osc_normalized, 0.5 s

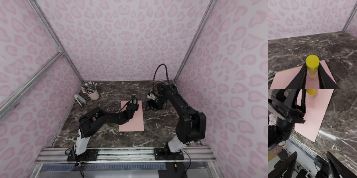R 270 -188 159, -15 48 -87, 22 -84 -50, 73. L 406 -71 93, 94 -24 -25, -25 -97 -1, 25. Camera -47 -60 802, 64 0 -77, -1 -100 0

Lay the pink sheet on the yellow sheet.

[0.000, 0.000, 0.000, 0.000, 0.000, 0.000, -0.64, -0.002, 0.000, -0.125, 0.000, 0.000, 0.000, 0.68]
